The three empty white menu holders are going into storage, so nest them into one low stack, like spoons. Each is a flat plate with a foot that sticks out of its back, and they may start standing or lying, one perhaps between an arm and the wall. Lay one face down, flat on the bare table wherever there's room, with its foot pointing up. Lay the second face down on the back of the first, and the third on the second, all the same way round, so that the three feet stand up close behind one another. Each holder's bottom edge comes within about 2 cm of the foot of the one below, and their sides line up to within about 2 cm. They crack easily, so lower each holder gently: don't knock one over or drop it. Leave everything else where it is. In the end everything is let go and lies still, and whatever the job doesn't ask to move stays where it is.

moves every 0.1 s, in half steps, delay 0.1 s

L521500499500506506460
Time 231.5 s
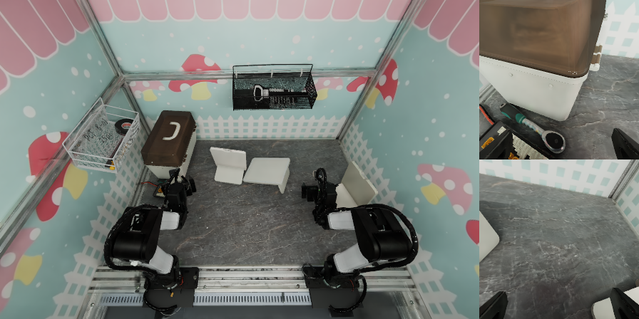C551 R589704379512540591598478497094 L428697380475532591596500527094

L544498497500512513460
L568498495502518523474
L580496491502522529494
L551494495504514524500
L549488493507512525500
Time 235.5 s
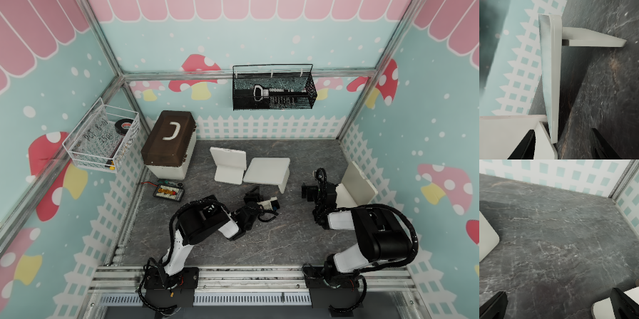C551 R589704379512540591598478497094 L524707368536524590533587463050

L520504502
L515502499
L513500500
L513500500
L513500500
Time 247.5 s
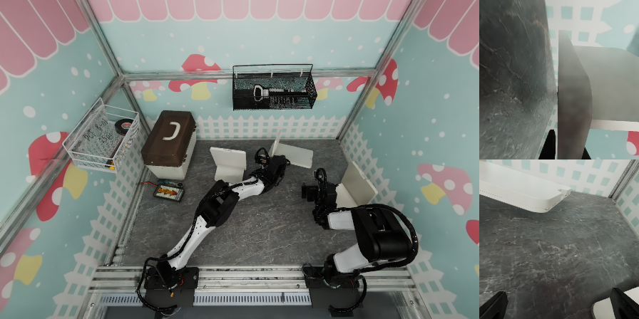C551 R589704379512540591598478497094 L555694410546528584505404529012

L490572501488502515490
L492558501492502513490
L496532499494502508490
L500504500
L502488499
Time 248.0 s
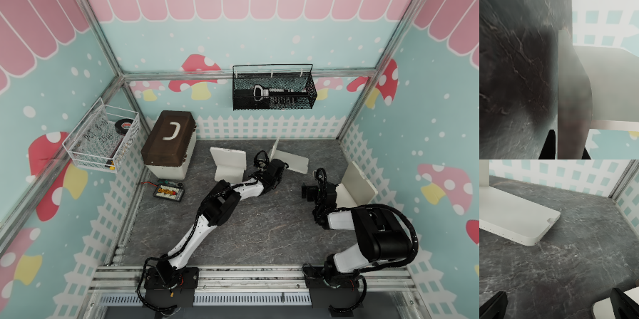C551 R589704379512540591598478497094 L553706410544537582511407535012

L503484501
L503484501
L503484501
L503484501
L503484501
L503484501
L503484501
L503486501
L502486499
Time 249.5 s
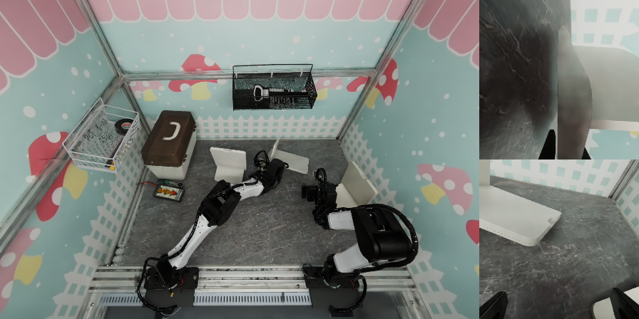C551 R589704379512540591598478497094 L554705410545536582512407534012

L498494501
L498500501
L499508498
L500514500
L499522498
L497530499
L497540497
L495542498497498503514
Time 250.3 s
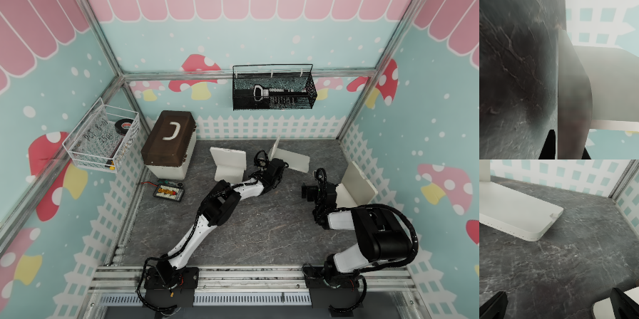C551 R589704379512540591598478497094 L554703411546533583510406533012

L495546498496498506509
L492550496496498506507
L490558495491498510500
L489564493489498512500
L489568493488500513500
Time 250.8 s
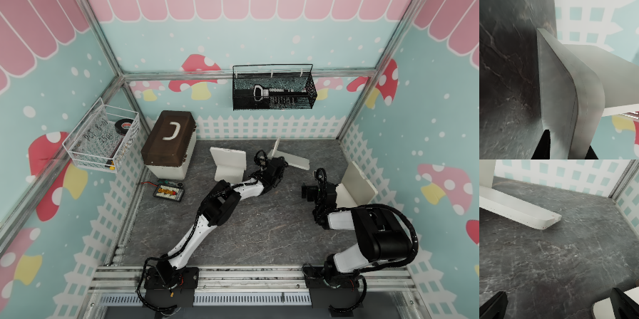C551 R589704379512540591598478497094 L555700412547528584506404529021

L489568493488500513500
L489572493482500515509
L490576491478500516509
L493576492470500517513
L495568493467500516508
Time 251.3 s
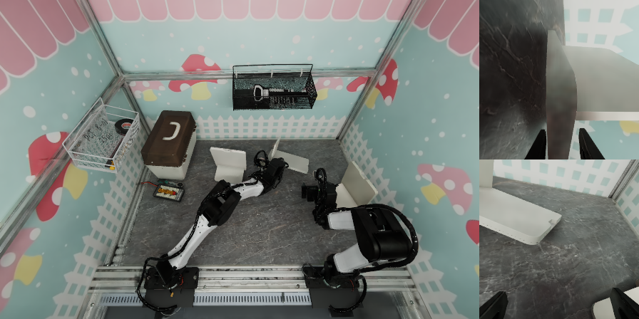C551 R589704379512540591598478497094 L554704411545534582510406533031

L499550496472500512505
L497544497474502509508
L496550495472502510508
L496556495472502510505
L495558493470502511506
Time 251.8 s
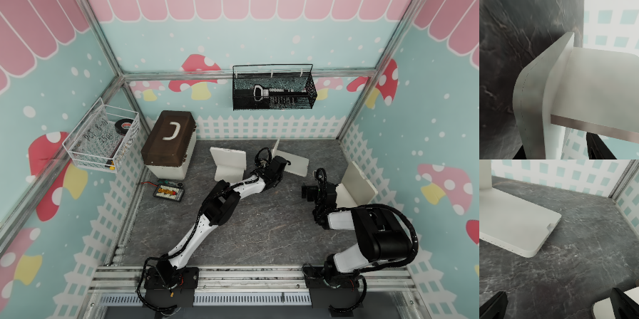C551 R589704379512540591598478497094 L554707411542546578515411544044

L492560494468500511505
L492552494474500509500
L492546494481500507500
L489542493485500505500
L492536494488500502500
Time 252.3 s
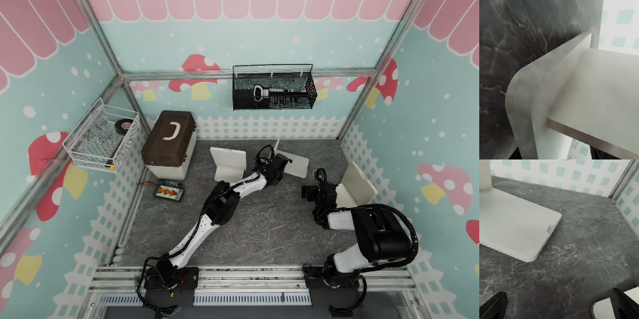C551 R589704379512540591598478497094 L554710411540555573518417552049

L494534496488500502500
L494532496490502501500
L497530497492502503500
L497520499
L500508500
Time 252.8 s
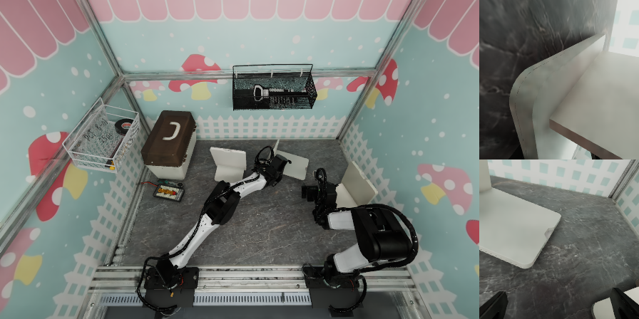C551 R589704379512540591598478497094 L553714410540558571519419556049

hold
hold
L497500491
L492500484
L489502474
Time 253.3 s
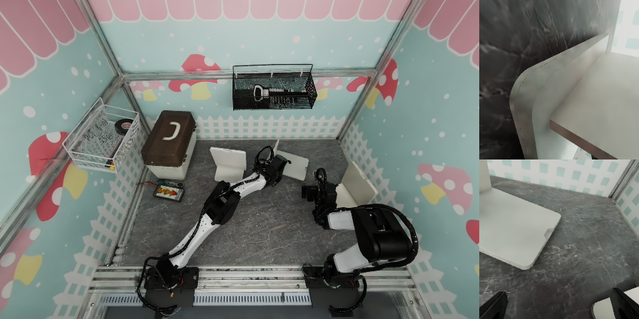C551 R589704379512540591598478497094 L553715410540558570519419556049

L485500463
L482500455495500504500
L480502454494498506500
L482500455496498506500
L485500457496500508500
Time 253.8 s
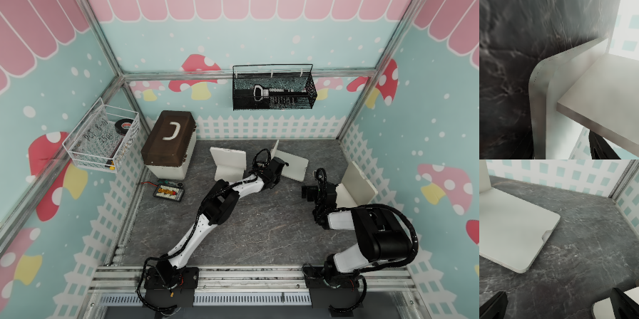C551 R589704379512540591598478497094 L550715407541557571516418555049

L487500458496500508500
L487500458496500508500
L487500458496500508500
L487498458496500506500
L490498461496502506500
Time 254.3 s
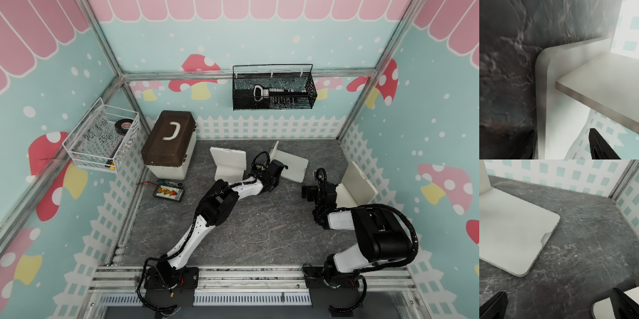C551 R589704379512540591598478497094 L549715404541557571516419556049

L491498469498502505500
L493498475498502507500
L494498477498500507500
L494498477498500507500
L494498477498500507500
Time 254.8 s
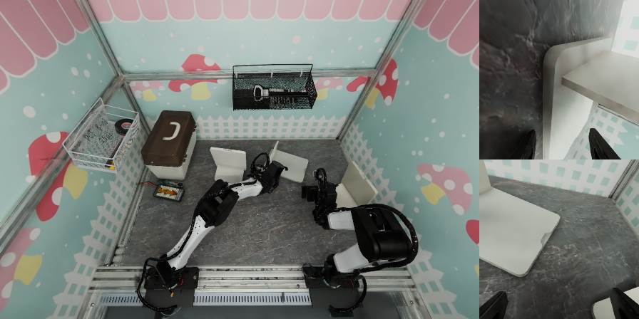C551 R589704379512540591598478497094 L548715402541557571516419556049

L495498479498502505500
L495498487
L496498495
hold
hold
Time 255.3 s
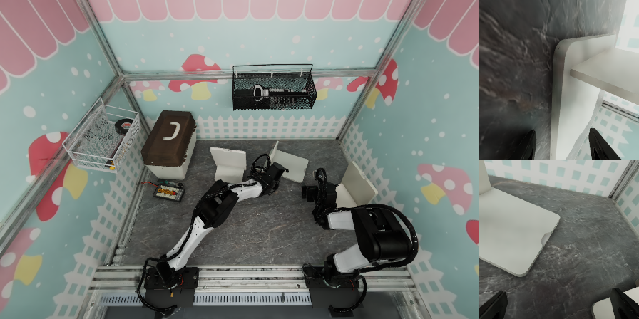C551 R589704379512540591598478497094 L548715399540559570519420557049

hold
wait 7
R509480497496498499460 L487486488505504507500
R517460494491496499460 L476476473509510514500
R523440492489492498475 L459464457516516522500
R523432492489490498495 L457450451523520524500
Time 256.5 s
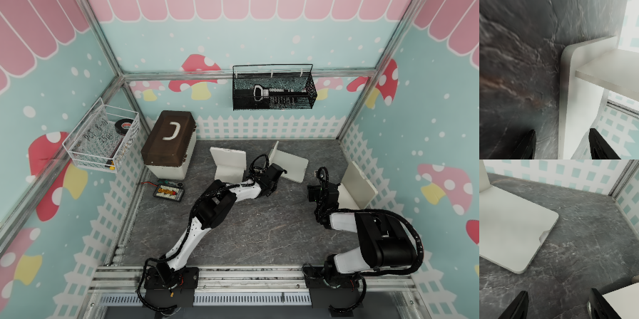C551 R590701378512542590598478498054 L544715395538561569525421556049

R512464487484490497500 L474446467524518515500
R507482478478490497500 L477438472528518513500
R508482476476488498500 L471436472531520515500
R512470479480490498500 L466446470527518516500
R514452478485490499500 L463442468529520517500
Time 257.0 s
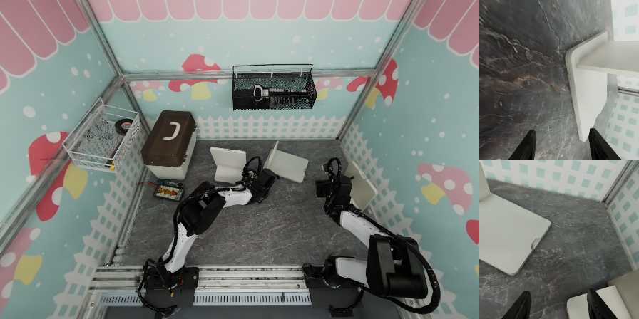C551 R595690376510546588597477502050 L534709385538562569544422545049

R512452474483488500500 L465438468531520517500
R512460473480488498500 L465444468529520517500
R512456468480488498500 L465444466530520519500
R511454464478488499500 L462444465532522518500
R510456463481488500500 L463452466529520517500
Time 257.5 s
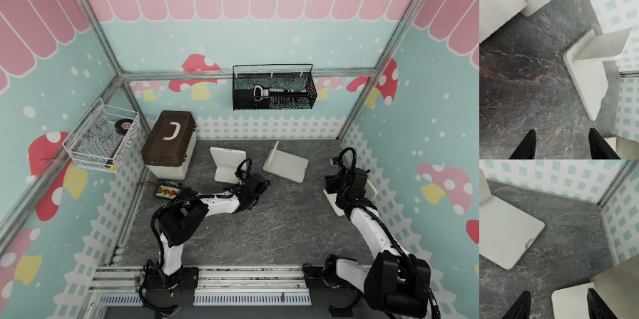C551 R600679373507552585597476506050 L523702375540559571560425528049

R514450461481488500500 L460450465530520519500
R516452456479486501500 L460448465532522518500
R515456459479486501500 L461454467529520517500
R520454455479486501500 L460454465529520517500
R525460451475484502500 L460454463532522518500
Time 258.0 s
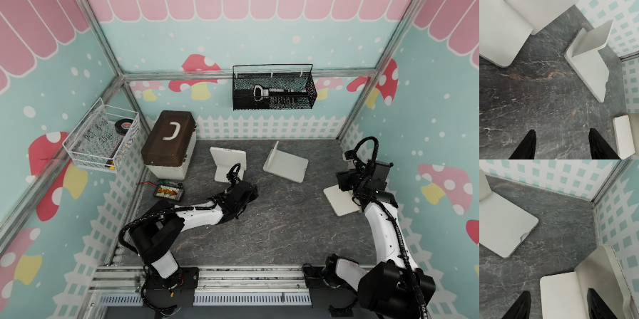C551 R606667368505559581596476511050 L512695365542555572573432509049

R526468455475486502500 L463460466529520517500
R532480457476484504500 L466462470527520516500
R528492458475484507500 L474464475526518514500
R528494460477486506500 L477472476522516514500
R520492467481486507500 L483478481519514510500
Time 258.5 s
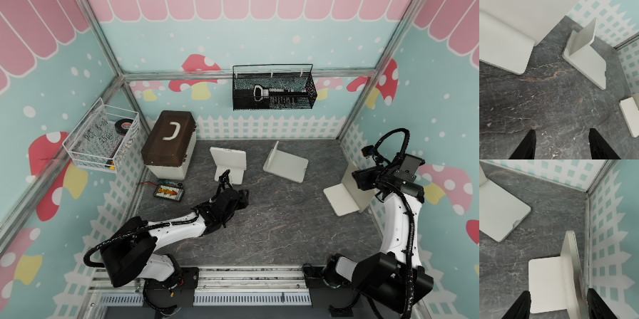C551 R617659362504567574596477516050 L502690356545550574581442491049

R502496476487486505500 L493482492513510506500
R500502481489486506500 L495490493511508507500
R500508483491488505500 L497492492510508505500
R508506487492490507500 L495494491508508506500
R507502489493492505500 L495490493508508504500
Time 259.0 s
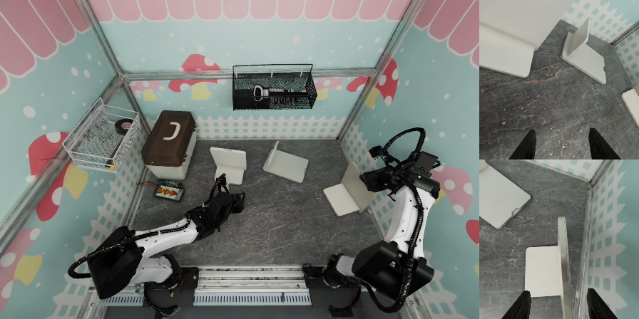C551 R622658358501572569596479521050 L498688353546547575583448482049

R506500492495492504500 L500488494507506502500
R504498492498492505500 L500490494507506502500
R506500492496494506500 L498494494507506502500
R502500493496494506500 L499494496505506502500
R496498495498494505500 L504494499504504501500
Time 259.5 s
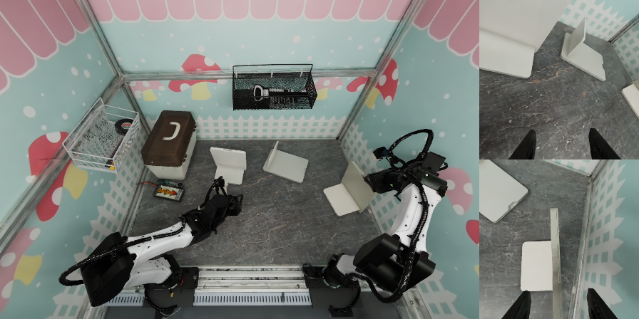C551 R626659357500574567595480523050 L496686351547546575584451477049

R492498494499494504500 L509494501
R490496497499494504500 L510496503
R490496497499496504500 L508496504
R490496497500496506500 L506496506
R490496497500496506500 L506496506
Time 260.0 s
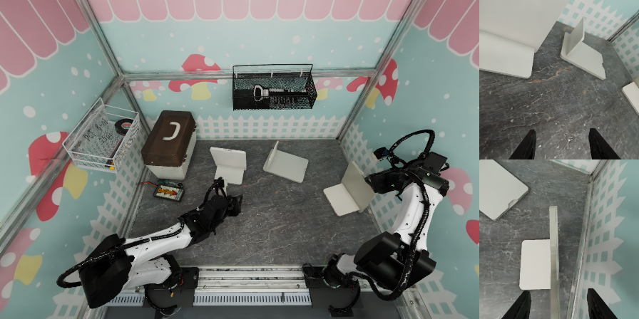C551 R626659357499575566595480524050 L496686350548546575584452476049

R491498499 L508496504
R494500500 L508496504
R496500499 L505496502
L503494503
L503494501
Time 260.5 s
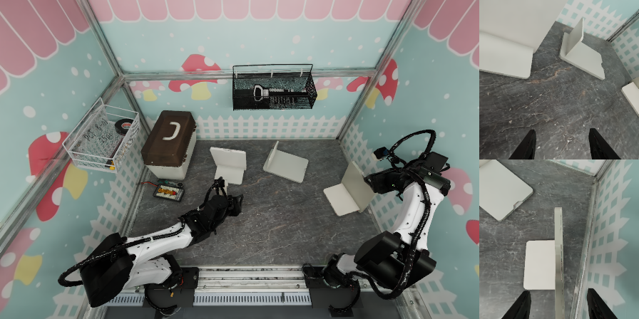C551 R625659357496575566595483525050 L496686351548545575584451475049

L503496501
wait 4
R501520510
R503540520
R506556523499500498500
R507562525
R507552525
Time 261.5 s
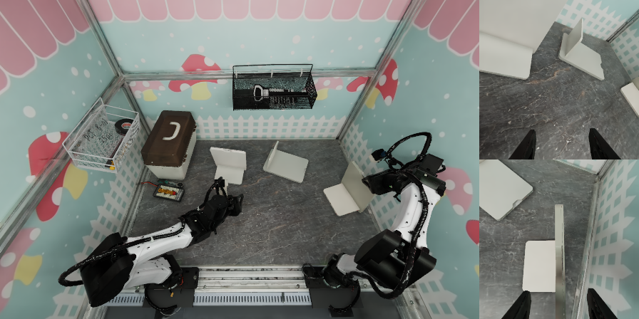C551 R625663358495575566595483526050 L497686351548545575584451475049

R510542522502500495500
R509536518
R507532514
R505528513
R504528511
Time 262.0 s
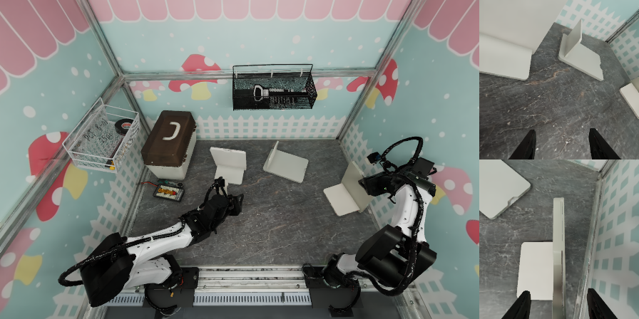C551 R626670361495574567595482527050 L497686351548544575584451475049

R503528509
R503532508
R501530508
R500524506
R499518504
